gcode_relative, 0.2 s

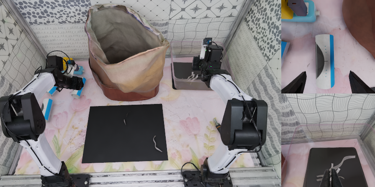R 524 -336 210, 87 -8 -49, -9 -100 0, 3. L 478 325 93, 46 -9 -88, -18 -98 0, 74. Camera -88 -40 850, 54 1 -84, -3 -100 -3

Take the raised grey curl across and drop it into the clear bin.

T1 G91 G1 X0.1 Y-0.2 Z-0.3 A0.0 B0.0 C0.0 S0.0
T2 G91 G1 X0.0 Y0.0 Z0.0 A0.0 B0.0 C0.0 S74.8
